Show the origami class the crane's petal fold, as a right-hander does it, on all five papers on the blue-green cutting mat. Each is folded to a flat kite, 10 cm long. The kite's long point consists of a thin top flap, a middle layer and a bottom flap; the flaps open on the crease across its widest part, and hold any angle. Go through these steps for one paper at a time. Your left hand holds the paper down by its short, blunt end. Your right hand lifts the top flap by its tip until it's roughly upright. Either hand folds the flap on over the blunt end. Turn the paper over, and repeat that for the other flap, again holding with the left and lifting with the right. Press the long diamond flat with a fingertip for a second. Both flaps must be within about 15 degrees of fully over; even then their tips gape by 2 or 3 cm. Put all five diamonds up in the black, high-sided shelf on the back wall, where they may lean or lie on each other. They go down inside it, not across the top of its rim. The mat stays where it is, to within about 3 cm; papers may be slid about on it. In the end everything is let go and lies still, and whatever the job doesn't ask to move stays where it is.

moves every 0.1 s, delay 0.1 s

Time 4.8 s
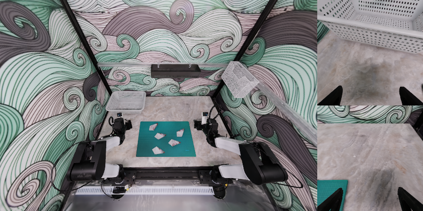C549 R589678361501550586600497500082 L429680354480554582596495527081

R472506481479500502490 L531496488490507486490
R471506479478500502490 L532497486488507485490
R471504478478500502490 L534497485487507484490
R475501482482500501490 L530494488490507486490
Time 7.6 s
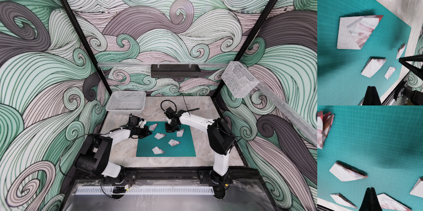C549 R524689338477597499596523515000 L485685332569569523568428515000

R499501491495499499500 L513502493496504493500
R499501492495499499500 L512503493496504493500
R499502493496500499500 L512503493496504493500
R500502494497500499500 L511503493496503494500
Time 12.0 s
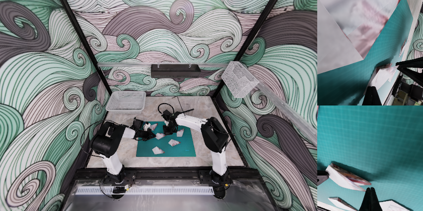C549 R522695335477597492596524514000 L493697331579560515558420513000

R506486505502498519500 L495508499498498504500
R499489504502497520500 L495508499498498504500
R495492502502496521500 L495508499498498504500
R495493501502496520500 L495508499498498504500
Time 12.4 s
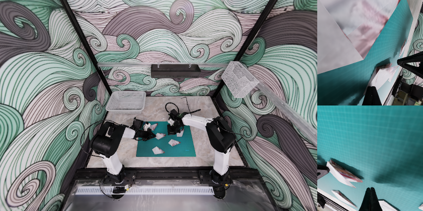C549 R525696335462592489591539511000 L493697331579560515558420513000

R495493502502497520500 L495508499498498504500
R494492503503497521500 L495508499498498504500
R494492503503498521500 L495508499498498504500
R494490502503498516500 L495508499498498504500
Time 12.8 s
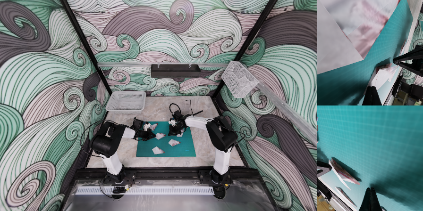C549 R526699335448584486584553509000 L493697331579560515558420513000

R494489502504497511500 L495508499498498504500
R495489502505497507500 L495508499498498504500
R497490501504497505500 L495508499498498504500
R498492499503498504500 L495508499498498504500
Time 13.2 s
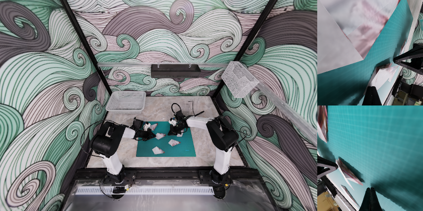C549 R524699336441580487579560509000 L493697331579560515558420513000

R499492499503498504500 L495508499498498504500
R499493499503498503500 L495508499498498504500
R499493500502499502500 L495508499498498504500
R499494502 L495508499498498504500
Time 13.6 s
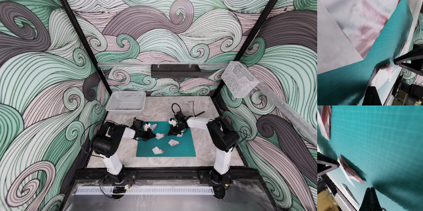C549 R524698335440579487578562511000 L493697331579560515558420513000

R500497501 L495508499498498504500
L495508499498498504500
L495508499498498504500
L495508499498498504500
R496500499 L495508499498498504500
R492499499 L495508499498498504500
R488499498 L495508499498498504500
R486498499 L495508499498498504500
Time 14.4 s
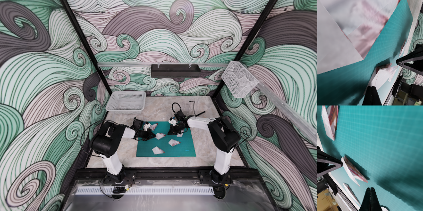C549 R524697335439578487577563512000 L493697331579560515558420513000

R484498499 L495508499498498504500
R485497501 L495508499498498504500
R486494503 L495508499498498504500
R486491503 L495508499498498504500
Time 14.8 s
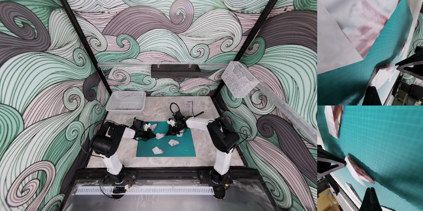C549 R520696334438578486577563512000 L493697331579560515558420513000

R482483502 L495508499498498504500
R479477500 L495508499498498504500
R473474498 L495508499498498504500
R469475497 L495508499498498504500
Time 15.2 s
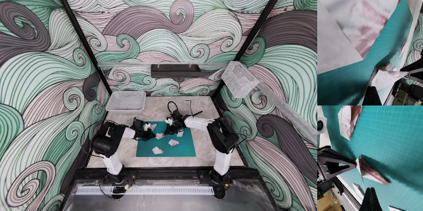C549 R515691334437577486576564513000 L493697331579560515558420513000

R464484495500502497500 L495508499498498504500
R462493494500503497500 L495508499498498504500
R464506495499503496500 L495508499498498504500
R467518498498504496500 L495508499498498504500
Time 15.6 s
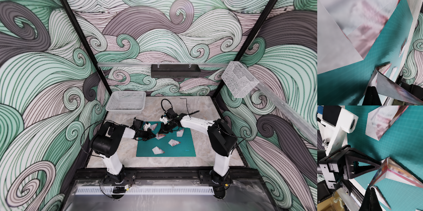C549 R503683332436576487574565516000 L493697331579560515558420513000

R478522503498505496500 L495508499498498504500
R489521505499505496500 L495508499498498504500
R509518509500504496500 L495508499498498504500
R525519511501503497500 L495508499498498504500
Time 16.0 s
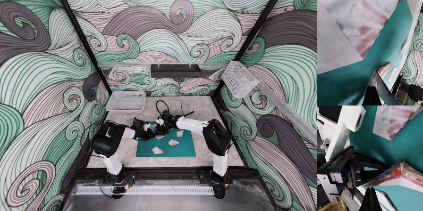C549 R497686330437576486575565514000 L493697331579560515558420513000

R531522509501502496500 L495508499498498504500
R530528508501502497500 L495508499498498504500
R519527507 L495508499498498504500
R508523504503499501500 L495508499498498504500
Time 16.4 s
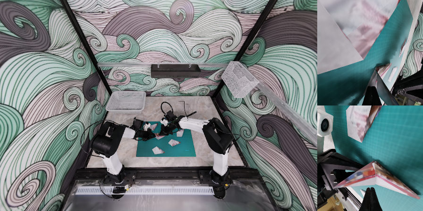C549 R507693332439578487578562510000 L493697331579560515558420513000

R501521503503498501500 L495508499498498504500
R498519503 L495508499498498504500
R498521502 L495508499498498504500
R500521499 L496501500498498504500
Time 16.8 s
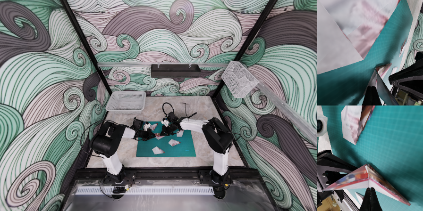C549 R508695333438577489576563513000 L493697331579560515558420513000

R501520498 L496493501498498504500
R501517498498500498500 L497486502498498504500
R501516499498500498500 L498480502499498504500
R501516498497500498500 L491472501
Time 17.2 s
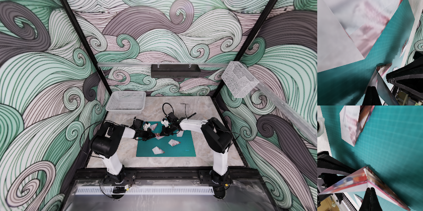C549 R508696334437577489576564514000 L492696331577562514561422515000

R502516497497500498500 L488465500
R502514498498500498500 L486461501
R501508499 L489468503503501498500
R502506499 L493471503502501497540
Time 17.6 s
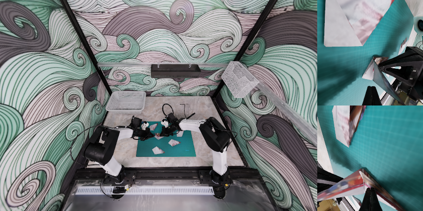C549 R508699333437577488576564513000 L488690329574566514563425518000

R502506499 L497472501502502497540
R503506498 L498469502503502496529
R503506499 L499467504505501495507
R503506499 L500468505505501495500
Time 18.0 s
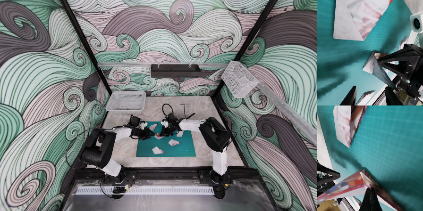C549 R507699333437577488576564513000 L486688328573567513565426519043

R503506499 L500470504504501495500
R503505498 L500470505504501495500
R503505498 L500469506504501495500
R503505499 L501471505505502495500
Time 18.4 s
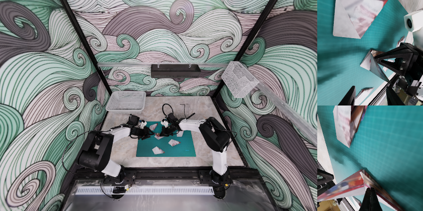C549 R507699333437577488575564513000 L485685328573567513565426519045

R503506499 L502474505505502495500
R503505499 L503477505505501494500
R503505499 L503478505505501494500
R503505499 L503478506505501494500
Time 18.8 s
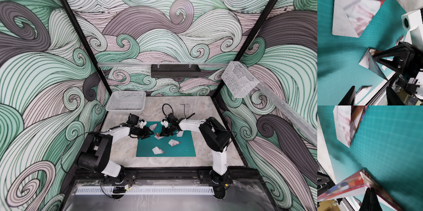C549 R507699333437577488575564513000 L485683328573567512565426519045

R503506499 L503478506505501494500
R503505499 L503481506504501495500
R503505499 L502487504503501497500
R503505499 L501494501
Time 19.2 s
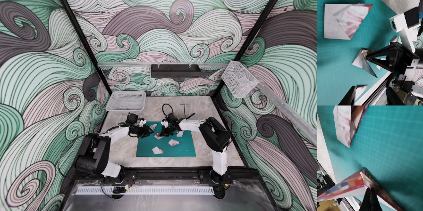C549 R507699333437577488575564513000 L486679330576564515562423516045

R503506499
R503506499
R503505499
R503506499
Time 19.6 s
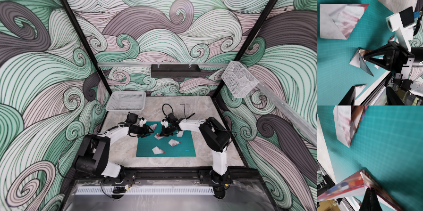C549 R507699333437577488575564513000 L486678329576563514561422516045

R503505499
R503505499 L507507502
R503505499 L514513502
R503506499 L521519503
R503505499 L524527501
R503505499 L508531500498498499500
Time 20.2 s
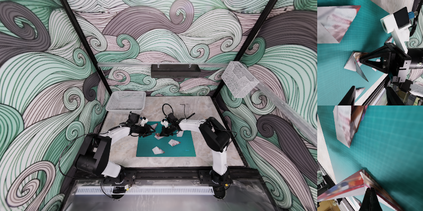C549 R507699333437577488575564513000 L490679331577562515560421513045

R503505499 L493529500498497497500
R503505499 L485528500500497495495
R503505499 L484528499500498493495
R503505499 L491526496501501493490
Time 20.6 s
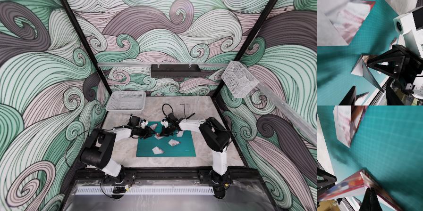C549 R507699333437577488575564513000 L488686330579560516558420516042

R503505499 L496524496501502494490
R503506499 L499520497502502495490
R503505499 L498520497502502495490
R504501499 L500510496502501490490
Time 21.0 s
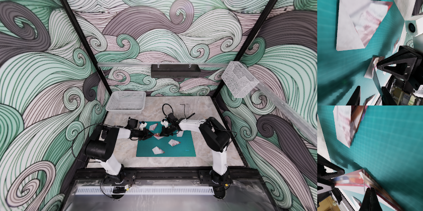C549 R507699333437577488575564513000 L486692330582555516553417515028

R505498500 L503501496502501484490
R506494499 L506491496503501479491
R507490499 L508486498502501477494
R506490499 L507489498501501482500
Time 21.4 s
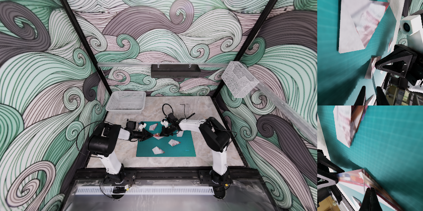C549 R507699333437577488575564514000 L486693330589543518541410512014

R506490500 L505493498501501489500
R506490500 L503497498500501494495
R506490500 L502501496499500497495
R506490500 L501504495498500498495
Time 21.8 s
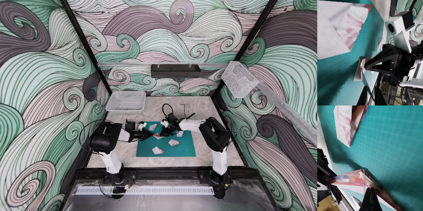C549 R507699333437577488575564514000 L488690331593532519531405509010

R505490500 L501504495498500498495
R504490501 L501502497499501498495
R500492502 L502496499501502497500
R498495502 L502494500503502497500
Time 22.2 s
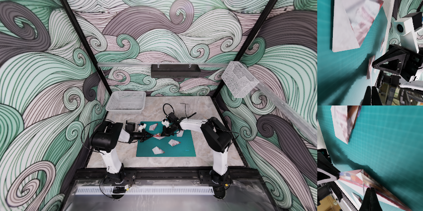C549 R509697333439578487577563512000 L487692330592533519531406514001

R497496502 L502495500502502498500
R497497502 L502496500
R511491503 L501494499
R524484505 L500490499
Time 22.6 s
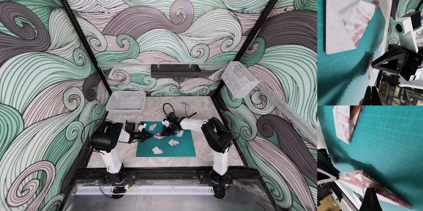C549 R510697333439578487577562512000 L488691330593532519530405512001

R530481505 L500488499
R537480505 L508483505504497501500
R538481502 L516481509506493503500
R537482499499498502500 L521480511507490504500
